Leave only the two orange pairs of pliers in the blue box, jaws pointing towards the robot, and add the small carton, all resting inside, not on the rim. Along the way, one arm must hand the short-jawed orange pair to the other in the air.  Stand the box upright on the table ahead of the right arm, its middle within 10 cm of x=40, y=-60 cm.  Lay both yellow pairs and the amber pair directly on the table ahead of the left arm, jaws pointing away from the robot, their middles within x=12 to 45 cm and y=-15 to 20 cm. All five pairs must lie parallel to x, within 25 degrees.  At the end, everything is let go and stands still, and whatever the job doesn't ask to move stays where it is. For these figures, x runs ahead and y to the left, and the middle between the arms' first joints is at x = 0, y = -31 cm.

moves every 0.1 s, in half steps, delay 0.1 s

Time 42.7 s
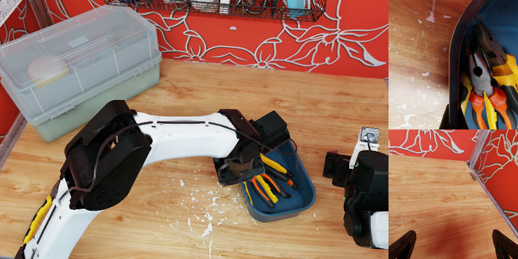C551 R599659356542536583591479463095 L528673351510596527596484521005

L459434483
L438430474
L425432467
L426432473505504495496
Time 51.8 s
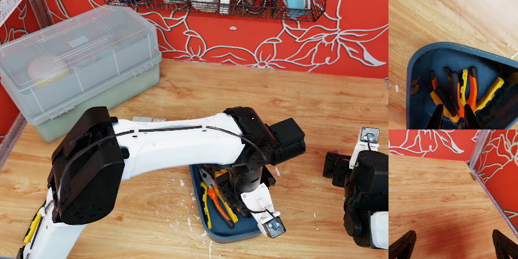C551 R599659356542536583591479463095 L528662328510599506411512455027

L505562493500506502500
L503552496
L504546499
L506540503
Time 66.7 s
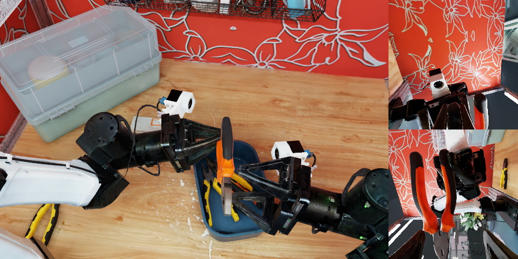C551 R517609310404494528492600494072 L514609332597478503478403491015

R484464516513508504500
R488468516511506505500
R488470516508506503500
R486470514509504505500
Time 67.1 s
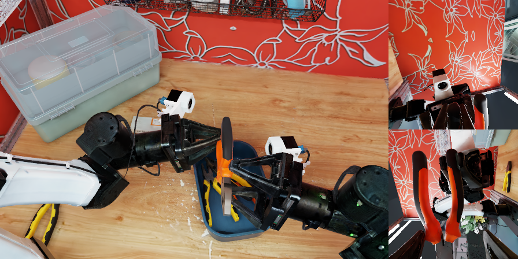C551 R514608311405493529492600496072 L514609332597478503478403491015

R483470512509504505500
R483470512509504505500
R487470512508502503500
R493474511508504503500
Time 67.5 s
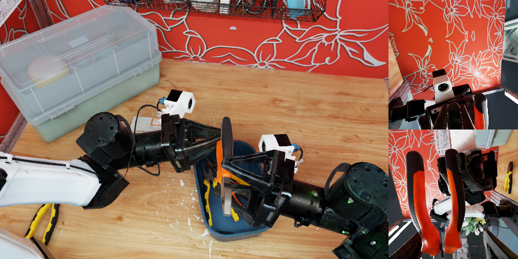C551 R511608312405493529492600496072 L514609332597478503478403491015

R497478508506504503500
R499478506506502503500
R499478506506502503500
R499478506506502503500
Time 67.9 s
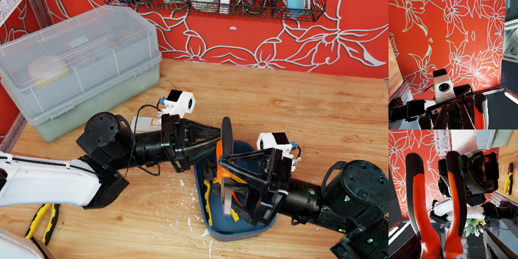C551 R511607313405493530492600496072 L514609332597478503478403491015

R499478506506502503500
R501482504506502503500
R500490502
hold
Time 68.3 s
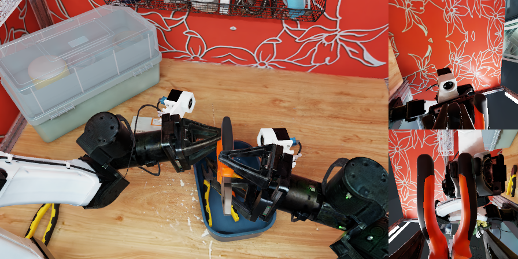C551 R510605314405491530491600499072 L514609333597478503478403491015

hold
hold
hold
R500502500500500500460
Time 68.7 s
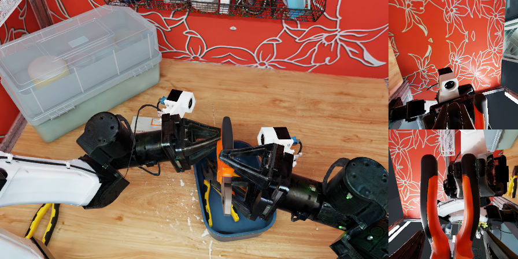C551 R510605314405491531490600500072 L514609333597478503478403491015

R500502500500500500460
R500502500500500500460
R500504500498500498460
R500504500498500498460
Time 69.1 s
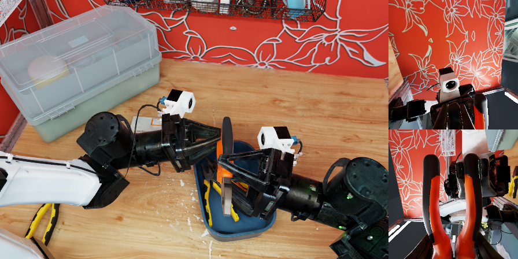C551 R510604314405490531490599500046 L514609333598478503478403490015

R500504500498500498460
hold
hold
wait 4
R500504500
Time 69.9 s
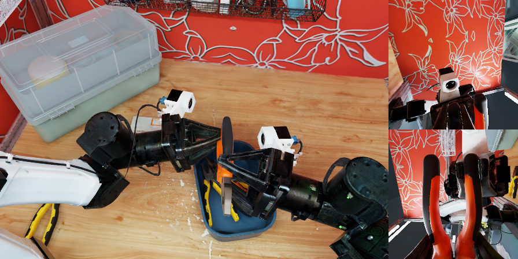C551 R510604314405490531490599500046 L514609333597478503478403491015

R500504500
R500504500
R500504500
R500504500
R500504500
R500504500
R500504500
R500504500
R500504500
R500504500
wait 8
L498500498500500500518
L500500498500500500518
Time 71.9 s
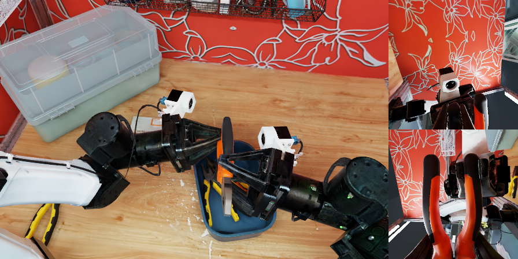C551 R511604314405491531490600500046 L514609332597478503478403491016

L500500498502500500515
R500494498
R500494498
R500494498
R500494498 L478508499499498506500
R500494498 L454514500496496513500
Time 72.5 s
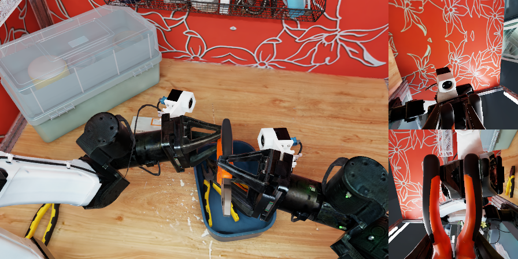C551 R510605314405493531492600499046 L514609332597477503478403491031

R521498493503498496490 L448526501492496517500
R545502492504500487490 L452536504491494521500
R566510495505500477490 L477544507482492533500
R569508491509496475490 L495566509470490548500
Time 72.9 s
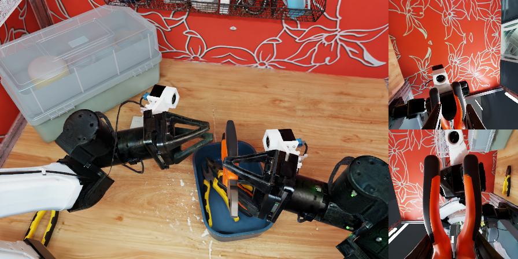C551 R514607314406496533495600497046 L507606332598479506480403488031

R567504489514490466490 L510580513461486559500
R563496488517486459490 L516584518460484564500
R567490489522482453490 L519596522456482568500
R571496487522478451490 L517608522455480570500
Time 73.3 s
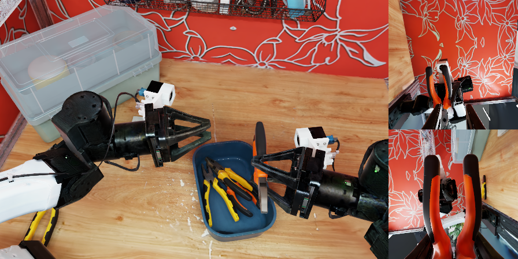C551 R527611318408514538513599495046 L508606333599496512497400494031

R548502478517476463490 L506600515461484557500
R547516476512476464490 L506600511463484557500
R553520473511476462490 L506602511463482559500
R546496478517478474490 L505586509470486550500
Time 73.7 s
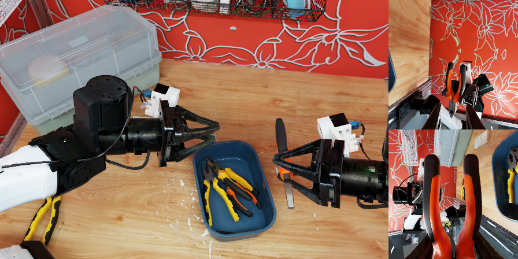C551 R538614320413535536536593497046 L511611336596519519518402508031

R548492482520478471490 L503582506470486552500
R552502479520476467490 L499588506469484554500
R542494484517480476490 L497580504472486548500
R549502490518482469490 L496586501470486552500
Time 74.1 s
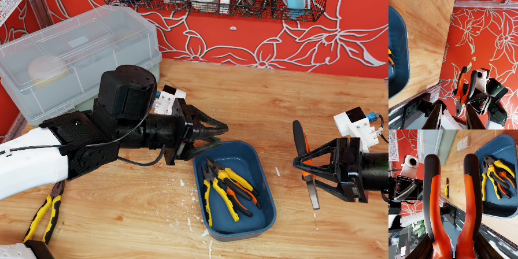C551 R548617322420550534553585501046 L514615338590537522534408518031

R553508491516484466490 L492592501467484557500
R541500493515486474490 L492580501472486548500
R548508500515488472490 L490586497470486550500
R553516501514488468490 L485592496468484552500
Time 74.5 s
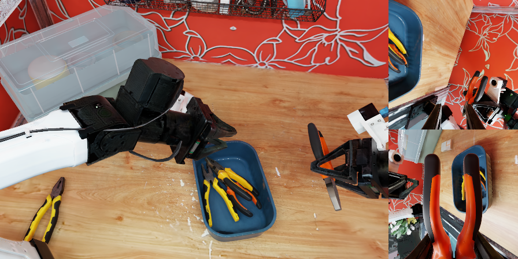C551 R556621322429562533567574506046 L517620339582553523547416527031

R547510502513490474490 L487582496470486548500
R551516507514490470490 L485588494468484550500
R554520509514488466490 L481592494467482555500
R546516510513490472490 L481584492470484550500
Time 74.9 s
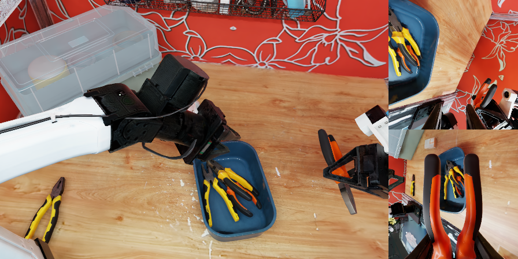C551 R565627323440573533579561509046 L520626341571567522558427536031

R552522513512492468490 L479592491470484552500
R559528517514492466490 L472596487469484556500
R550524516513492472490 L472586487470486550500
R555536517512492468490 L472592485469484554500
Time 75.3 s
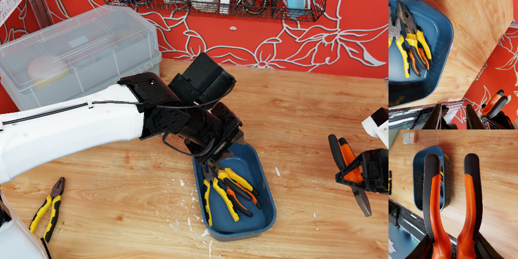C551 R574632324453582534588545512046 L523633343558579520566440545031

R557542517512492466490 L468594484467482559500
R548534516510494470490 L468584484470484552500
R557534519512494468490 L463590481469484556500
R564536524513494464490 L457592477468482561500
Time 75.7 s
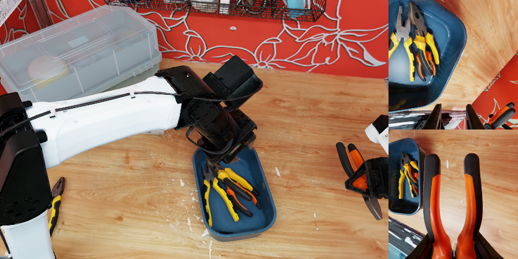C551 R582640326467588534594529514046 L526640344545588516571454553031

R555532521512494468490 L461580479471486554500
R553530521510494468490 L456582475471486554500
R549524524512494470490 L448576472471486554500
R547524522511494472490 L451568476474486552500
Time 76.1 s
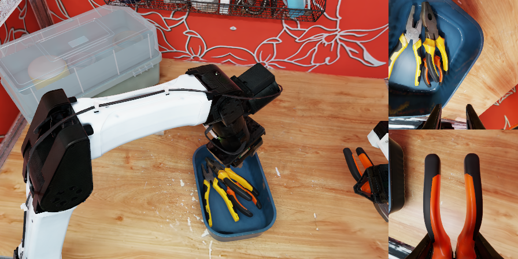C551 R590647327482591536598513516046 L529648346531595511574469560031

R543520519511494476490 L448564472474488550500
R531508518510494485490 L443556467478490545500
R520500516509496491490 L444552469478492545500
R510494513507496495490 L446552471478492545500
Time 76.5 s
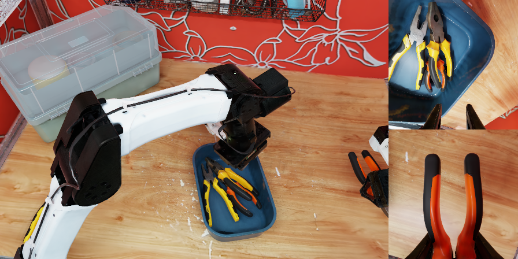C551 R595651329492592538598502517046 L530652346521598507573480565031

R503494510506496499490 L448554472477492543500
R501494508506496501490 L446556471478492545500
R499494506504496501490 L441554467476492546500
R499494506504496501490 L446548469478492545500
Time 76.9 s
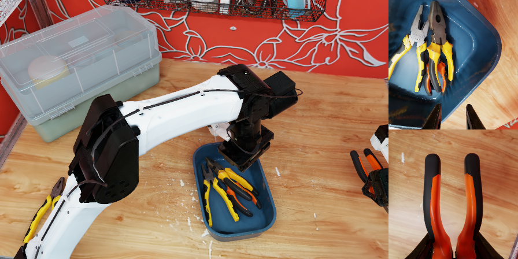C551 R597651329494592539598499518046 L531656347515599504573486567031

R497494504 L444546469477492543500
R495494505 L439540466479492541500
R497496504 L435536464481494537500
R497496504 L437530466482496535500
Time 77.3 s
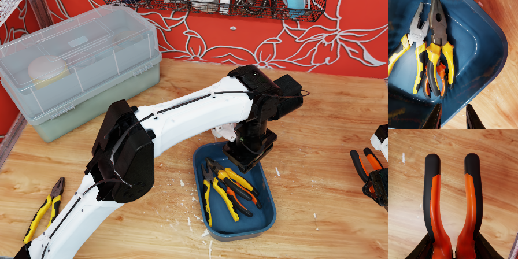C551 R596651330493592539598499519046 L532658348510600502572492569031

R499496504 L441528467484496532500
L442528469484496532500
L444528469486496530500
L448526470485498528500
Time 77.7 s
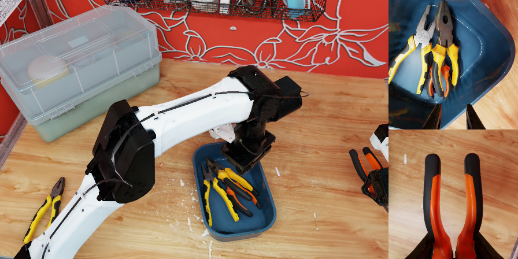C551 R596650330492591540598500519046 L531659347507600500572495569031

L454518474487498524500
L461514477488500520500
L467510482492500515500
L478504487495500511500
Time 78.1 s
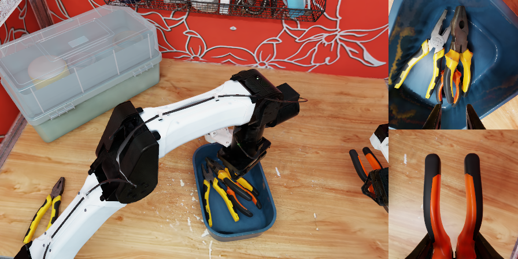C551 R596651330492591540598500519046 L527661345499600496571503570031

L487500492497500506500
L496496497
L500496500
L502496502
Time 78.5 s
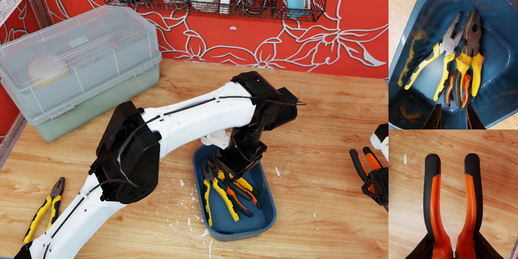C551 R596650330492591540598500519046 L524662343494600494571508570031

L504496503
L504496503
L504496503
L504496503
L504496501
L502498502
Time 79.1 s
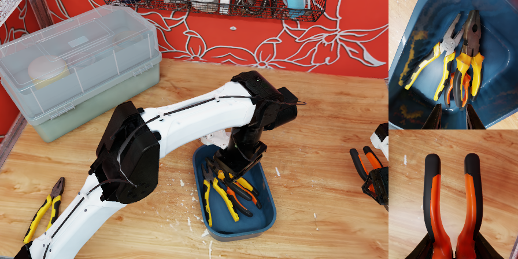C551 R596650330492591540598500519046 L524662343495600494571508570031

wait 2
L510520497501500504500
L515538494501500510500
L514540496501500510500
L503546492500500512500
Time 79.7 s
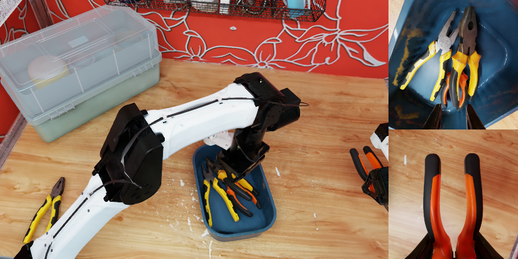C551 R596650330492591540598500519046 L526664343494600495571508570031

L493540493497500510500
L494534497499498508500
L492534499499498508500
L492538497499498508500
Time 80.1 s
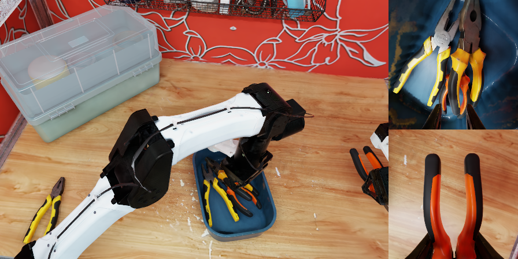C551 R596650330492591540598500519046 L527668342491599495571510569031

L492536497497500508500
L492536497497500506500
L494536499499500506500
L494534497499500506500
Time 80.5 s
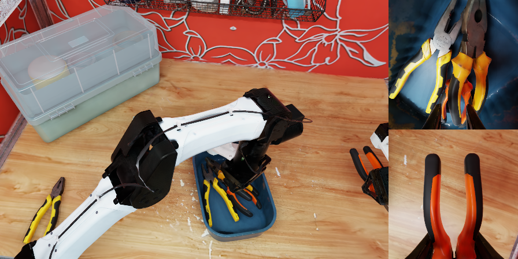C551 R596650330492591540598500519046 L527671342489599494571512569031

L494532497
L492528499
L492524497
L494518499
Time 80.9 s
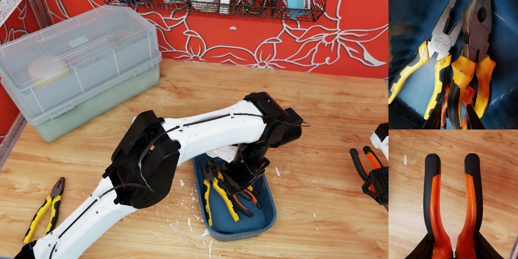C551 R596650330492591540598500519046 L526674342488599494571512569031

L494516499
L494516499
L494516499
L494514497
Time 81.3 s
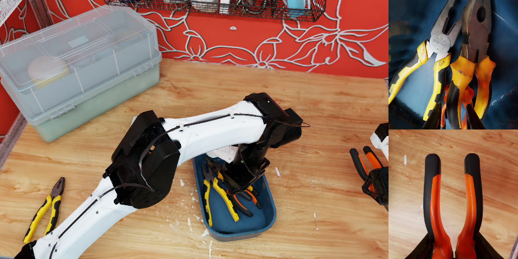C551 R596650330492591540598500519046 L526674342488599494571512569031

L494510499
L496506499
L496506499
L496506499
L496506499498500502469
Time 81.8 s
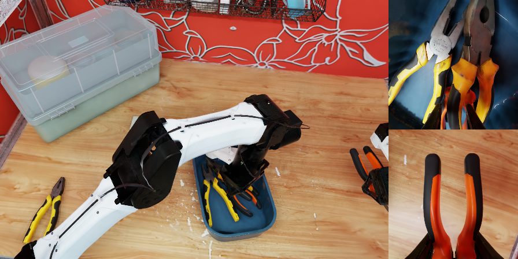C551 R596650330492591540598500519046 L526675342487599494571513570031

L496506499498500502469
L493504495496500502484
L493504495496500502485
L493504495496500502485
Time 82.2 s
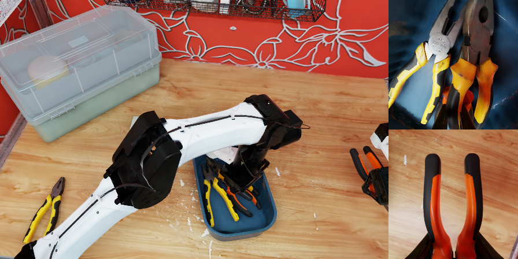C551 R596650330492591540598500519046 L527675342488599495570512570016

L495504493
L495504493
L491486491
L487468490
L484456488503500496490
L480444486509500491490
L476434485518500482490
L480426488527500472490
L492416499537500461490
